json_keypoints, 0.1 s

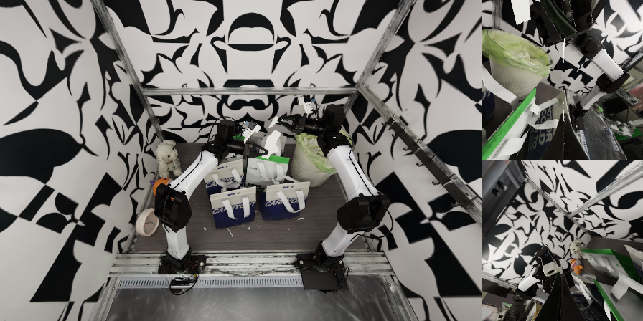R 440 -114 460, 36 93 -2, 58 -23 -78, 0. L 351 -51 366, -13 -98 -13, -83 4 55, 0. Camera -118 61 893, 63 -2 -78, -1 -100 1
{"right": {"points": [396.9, -226.3, 461.6, 434.0, -111.8, 467.4, 445.6, -116.6, 451.7]}, "left": {"points": [366.5, 67.3, 381.5, 342.5, -50.3, 371.4, 359.4, -51.1, 360.2]}}

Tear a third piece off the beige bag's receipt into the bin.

{"right": {"points": [376.1, -371.2, 434.6, 481.6, -323.6, 401.5, 481.6, -337.7, 387.3]}, "left": {"points": [356.3, 68.2, 367.0, 315.8, -45.0, 360.2, 331.7, -48.3, 348.6]}}
